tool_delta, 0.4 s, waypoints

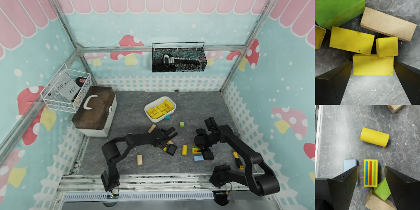R 261 814 304, -37 93 -2, -5 0 100, 42. L 39 867 330, 10 98 18, 88 0 -48, 64. Camera 887, 1 78 62, 100 -1 0

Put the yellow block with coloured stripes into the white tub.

R500500500500500500501 L502499488500500500484
